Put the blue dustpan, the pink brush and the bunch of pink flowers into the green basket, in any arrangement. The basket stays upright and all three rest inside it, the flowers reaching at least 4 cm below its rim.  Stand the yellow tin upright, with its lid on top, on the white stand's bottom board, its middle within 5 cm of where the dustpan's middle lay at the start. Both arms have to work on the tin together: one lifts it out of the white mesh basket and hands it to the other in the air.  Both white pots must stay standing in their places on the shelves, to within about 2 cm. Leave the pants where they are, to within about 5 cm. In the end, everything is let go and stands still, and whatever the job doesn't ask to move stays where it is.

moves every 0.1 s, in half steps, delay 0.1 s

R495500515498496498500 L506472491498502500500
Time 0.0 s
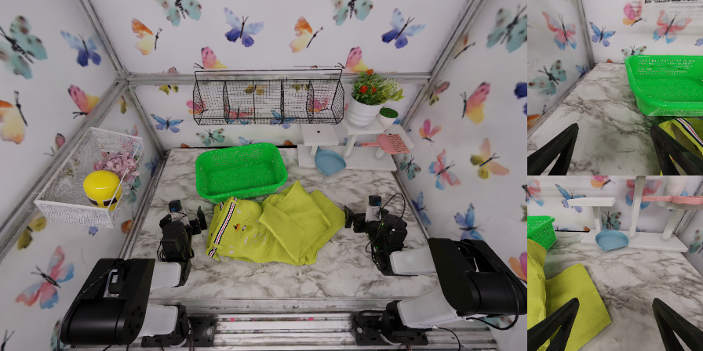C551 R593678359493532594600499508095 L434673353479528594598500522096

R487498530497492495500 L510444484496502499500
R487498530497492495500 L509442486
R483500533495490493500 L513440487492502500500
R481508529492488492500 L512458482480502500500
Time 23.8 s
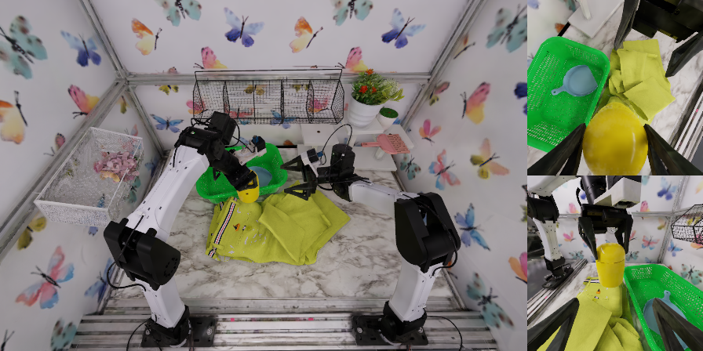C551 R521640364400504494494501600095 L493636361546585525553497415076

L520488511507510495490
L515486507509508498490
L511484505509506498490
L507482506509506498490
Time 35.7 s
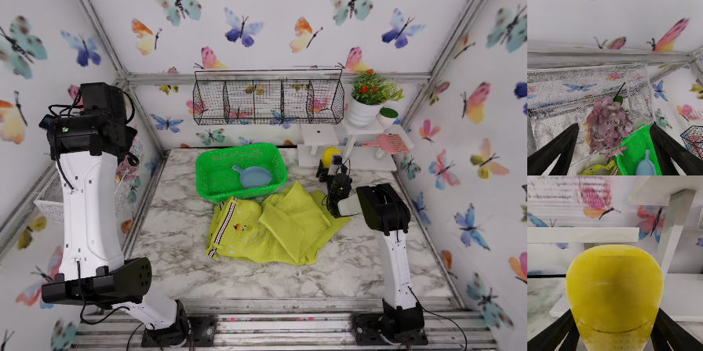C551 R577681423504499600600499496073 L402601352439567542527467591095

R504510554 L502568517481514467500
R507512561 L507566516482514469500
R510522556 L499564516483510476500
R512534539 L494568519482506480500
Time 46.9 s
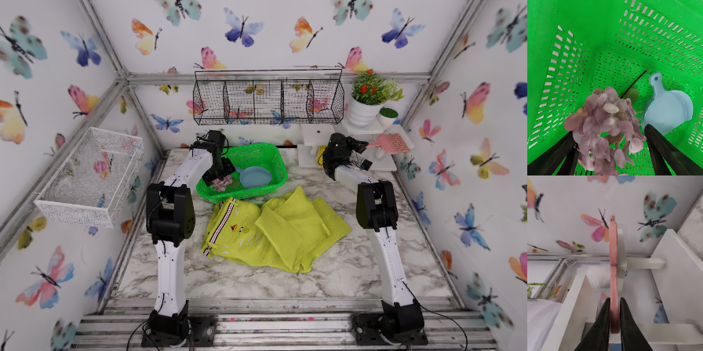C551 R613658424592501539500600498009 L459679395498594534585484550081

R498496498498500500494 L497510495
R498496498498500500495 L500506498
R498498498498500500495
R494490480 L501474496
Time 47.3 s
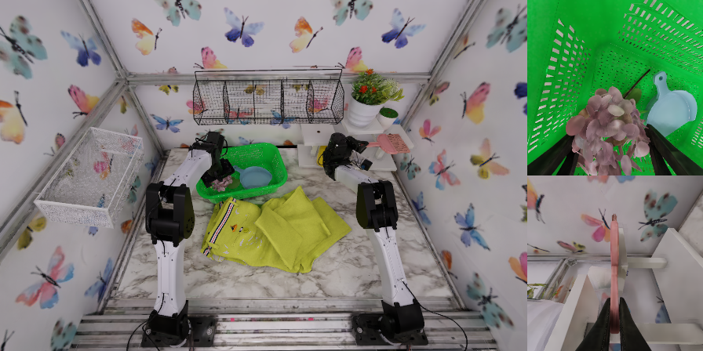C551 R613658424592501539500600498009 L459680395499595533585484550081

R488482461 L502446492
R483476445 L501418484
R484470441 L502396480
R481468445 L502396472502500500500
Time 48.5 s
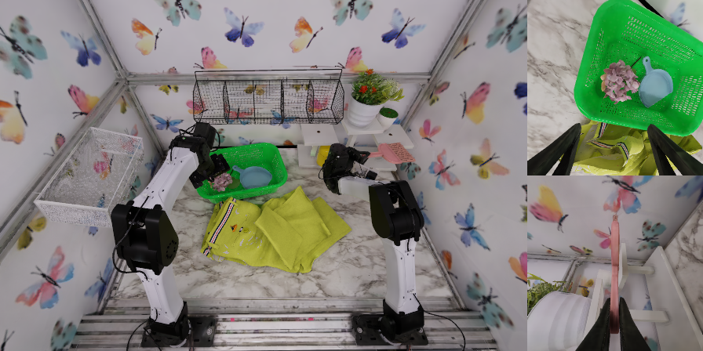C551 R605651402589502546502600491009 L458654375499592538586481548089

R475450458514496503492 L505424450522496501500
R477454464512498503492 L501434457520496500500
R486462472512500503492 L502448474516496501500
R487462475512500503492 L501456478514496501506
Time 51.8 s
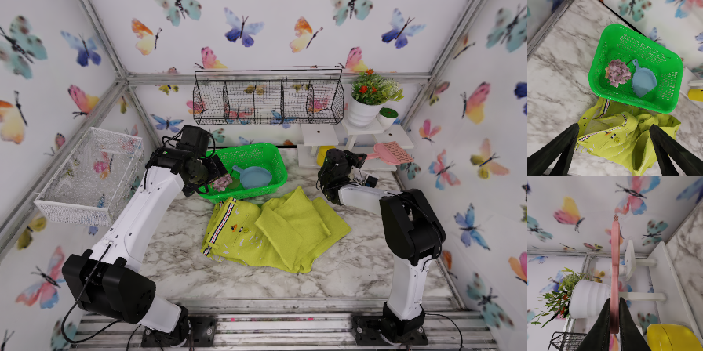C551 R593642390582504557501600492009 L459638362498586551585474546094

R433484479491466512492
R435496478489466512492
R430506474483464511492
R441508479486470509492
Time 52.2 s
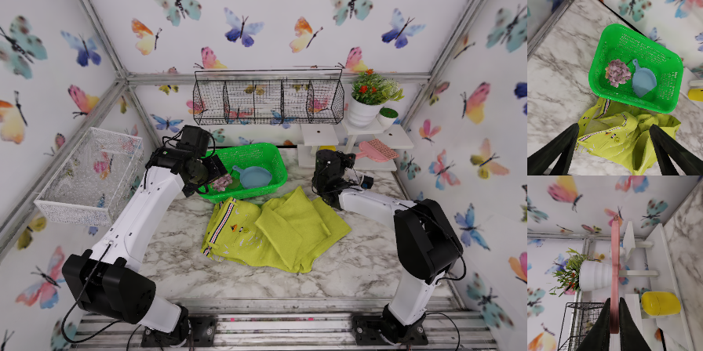C551 R582640386570511570498599486009 L459638362498586551585474546094

R432496475487466512492
R428494472487464513492
R442496475487470512492
R432494475487468513492
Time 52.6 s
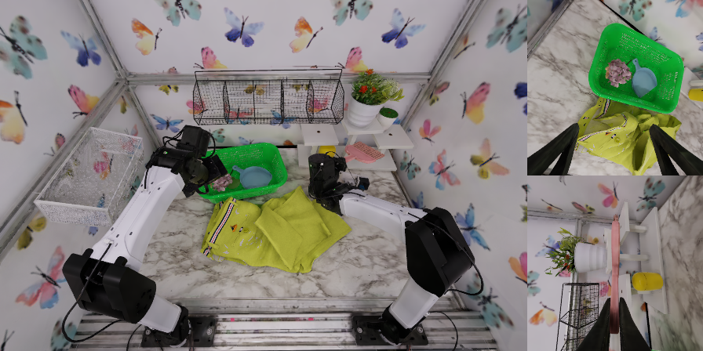C551 R570639382556519581497598479009 L459638362498586551585475546094

R426498475485466513492
R439496480487472513492
R430488485488468516492
R423480489490466518492
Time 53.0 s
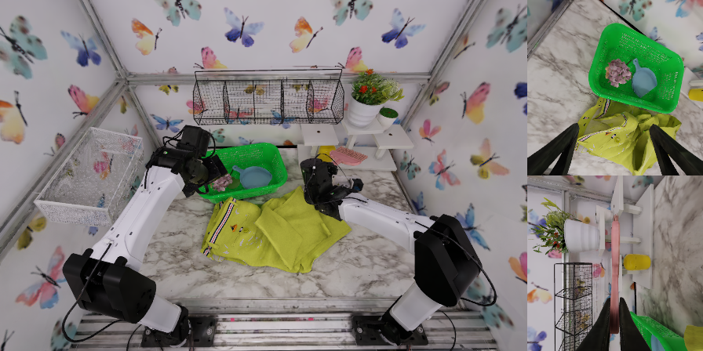C551 R560642379542529586499595468009 L459638362498586551585475546094

R436474492494472517492
R425474498492468517492
R418478502490466518492
R429478505494472517492
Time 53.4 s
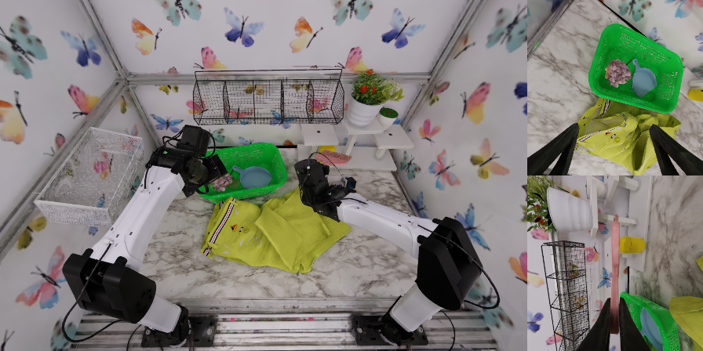C551 R550642378527537589500592462009 L459638362498586551585474546094

R422488511492470517492
R414504518487466513492
R422506522487470512492
R413510524487466512492
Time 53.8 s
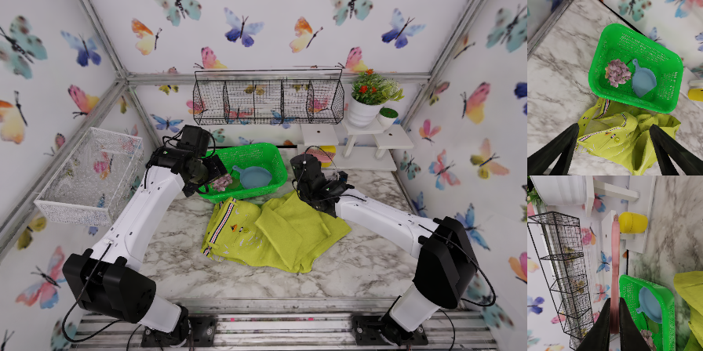C551 R539641380511542590499591458009 L459638362498586551585474546094

R410514525485464511492
R414510526487466512492
R410510529487464512492
R408510529485462511492
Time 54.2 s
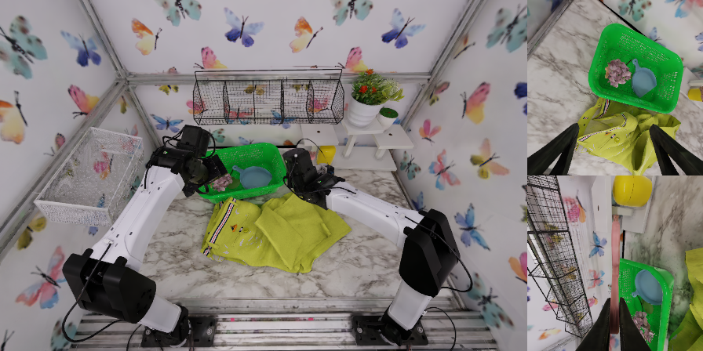C551 R528644384495549587503587451009 L459638362498586551585474546094

R414508526488466510492
R412510526488464510492
R410512525485462511492
R417510525487466512492
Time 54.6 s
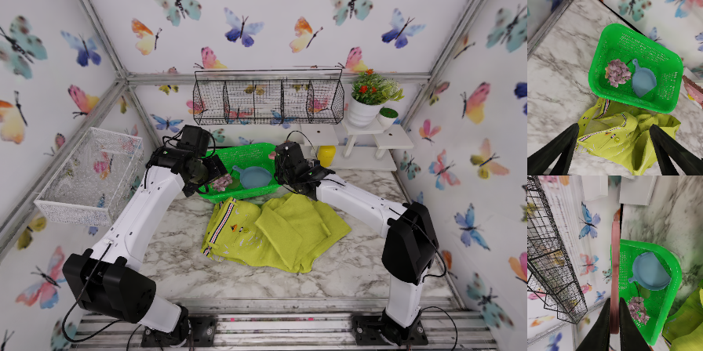C551 R515646388478554581508584446009 L459638362498586551585474546094

R416518527487466512492
R420528528488466510492
R428530529488470510492
R445550527490478506492
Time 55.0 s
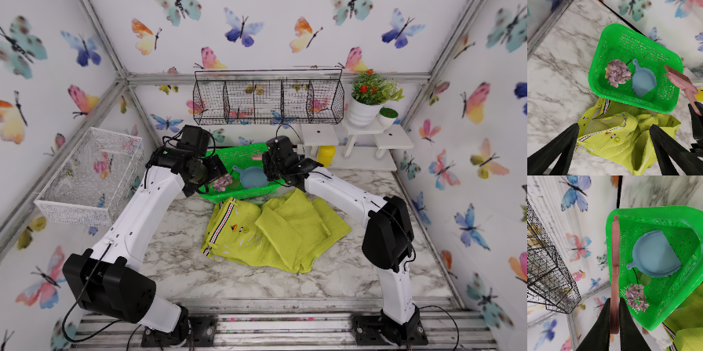C551 R503650392463558573513581443009 L459638362498586551585474546094

R460564526493484505492
R473554523495490505492
R479556530501496506492
R482552537505500507492
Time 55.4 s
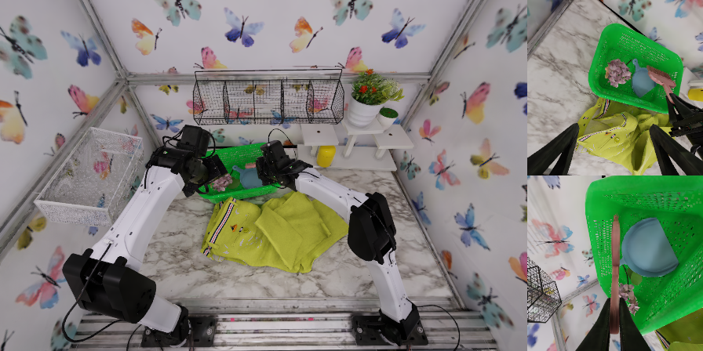C551 R499663393460564565519576438009 L459638362498586551585474546094

R484528533508500510492
R487530530507500508492
R491532525505500507492
R493524521505500505516
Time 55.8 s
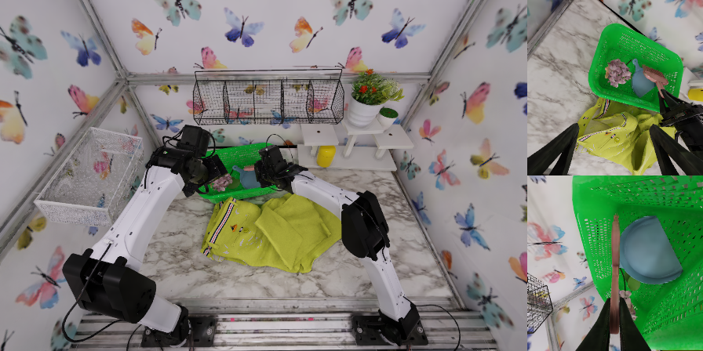C551 R497667395458562567517577439009 L459638362498586551585474546094

R496522518503500505516
R499514514503500505513
R499514512
R502516511
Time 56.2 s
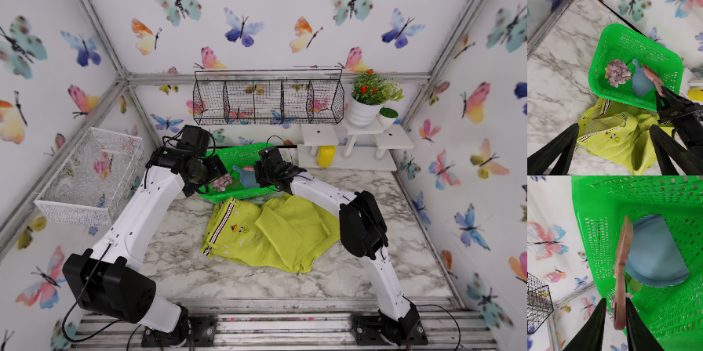C551 R496668396458560568516579440023 L459638362498586551585474546094

R502514511
R500512510
R501514506
R507484487
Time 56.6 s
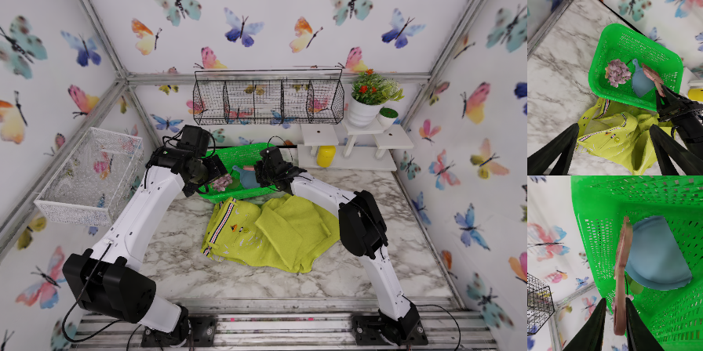C551 R497670398457560568516579440023 L459638362498586551585474546094

R517448469
R530404449500500500511
R536350436505500503511
R525344452508500508533
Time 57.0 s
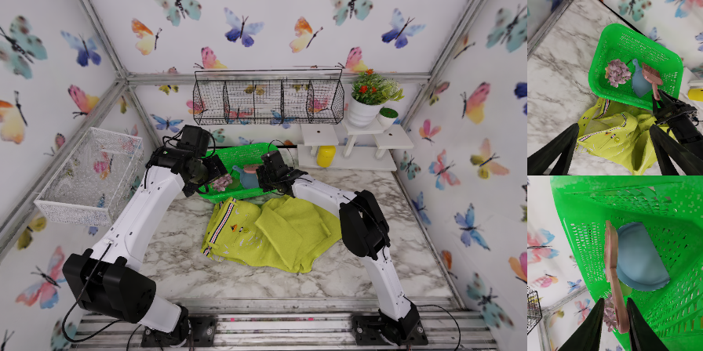C551 R501669392459564565518575437033 L459638362498586551585474546094

R526340448510502508528
R532362439503502503514
R537388432498502500520
R538390429497502497520
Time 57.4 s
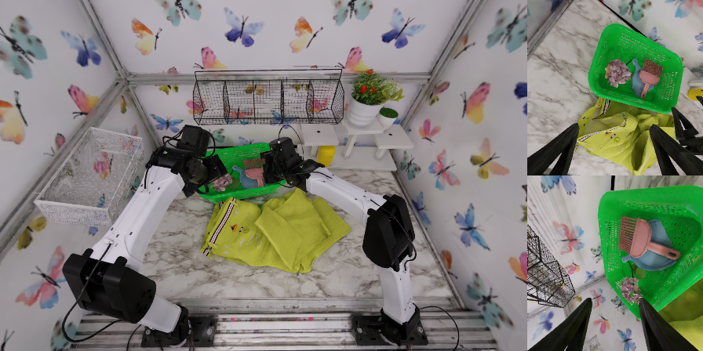C551 R505648387457559568515579441070 L459638362498586551585474546094

R527416444498502500510
R517446461
R509466475
R506472481
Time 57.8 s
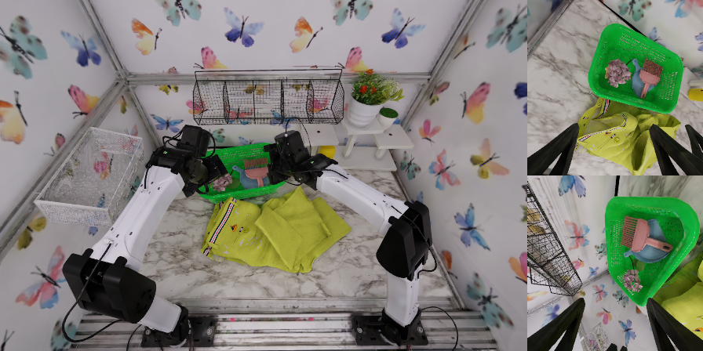C551 R507641382457560567516578440080 L459638362498586551585474546094

R506468483
R505466485
R505464487
R504464491
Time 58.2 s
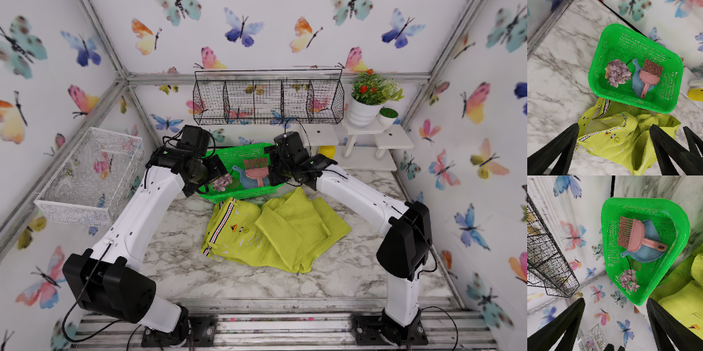C551 R508641381458562566517577439080 L459638362498586551585474546094

R505470497
R502482500
R500496502
R500504502
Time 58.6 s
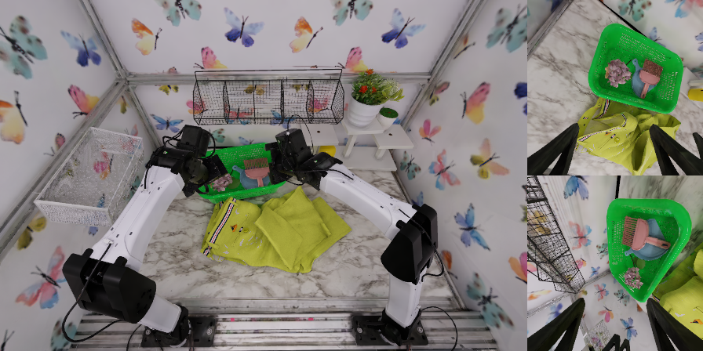C551 R508636380457559568515579440080 L459638362498586551585474546094

R500504502
R498504502
R498504502
R500504502
R500504502
R498506502
R498504502
R498504502
R498504502
R500506500
R500508500
R500508500
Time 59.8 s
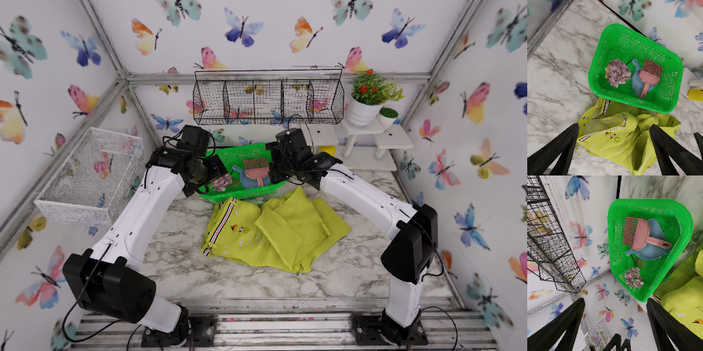C551 R508636380457559568514579441080 L459638362498586551585474546094

R500508500
R500508500
R500508500
R500508500
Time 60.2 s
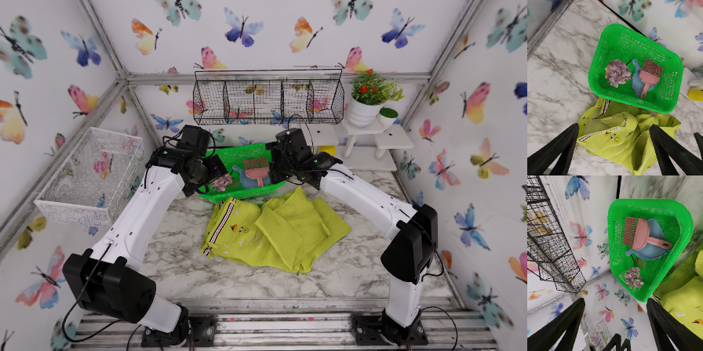C551 R508636380457559568514579441080 L459638362498586551585474546094

R498508500
R498508500
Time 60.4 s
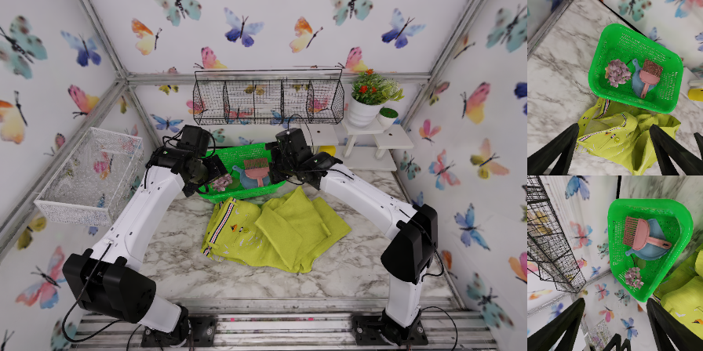C551 R508636380457559568514579441080 L459638362498586551585474546094

done
